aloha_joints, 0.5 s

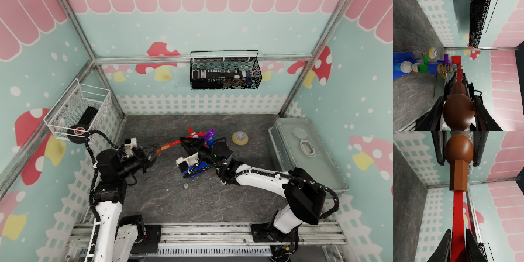R joints 51 93 56 41 -6 -84, 304 103 293, 54 84 5, 4 -9 100, 17. L joints 7 41 39 -10 55 -78, 254 202 304, 67 -73 -11, 6 -10 99, 37. Camera -115 47 883, 63 -1 -78, -1 -100 0
[0.126, 0.720, 0.678, -0.183, 0.967, -1.359, 0.40, 0.890, 1.629, 0.971, 0.709, -0.107, -1.469, 0.18]

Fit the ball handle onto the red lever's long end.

[0.075, 0.731, 0.666, -0.142, 0.918, -1.380, 0.26, 0.890, 1.629, 0.971, 0.708, -0.107, -1.469, 0.05]
